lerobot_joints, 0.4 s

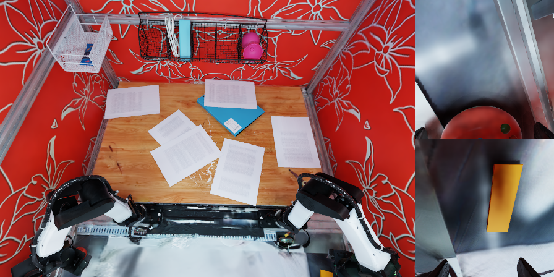R joints -137 77 48 -58 4 -42, -168 -443 72, -8 1 -100, -99 11 8, 60. L joints 129 87 43 -35 -2 -32, -171 513 18, -15 12 -98, 34 94 7, 94. Camera -121 23 939, 47 0 -88, 3 -100 2
{"right_j1.pos": -137.5, "right_j2.pos": 76.9, "right_j3.pos": 48.1, "right_j4.pos": -57.5, "right_j5.pos": 3.9, "right_j6.pos": -41.9, "right_grip.pos": 63, "left_j1.pos": 128.6, "left_j2.pos": 87.4, "left_j3.pos": 42.7, "left_j4.pos": -34.6, "left_j5.pos": -1.9, "left_j6.pos": -31.6, "left_grip.pos": 98}

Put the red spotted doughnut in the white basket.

{"right_j1.pos": -140.6, "right_j2.pos": 80.4, "right_j3.pos": 50.0, "right_j4.pos": -54.2, "right_j5.pos": 1.2, "right_j6.pos": -40.4, "right_grip.pos": 62, "left_j1.pos": 128.6, "left_j2.pos": 87.4, "left_j3.pos": 42.7, "left_j4.pos": -34.6, "left_j5.pos": -1.9, "left_j6.pos": -31.6, "left_grip.pos": 99}
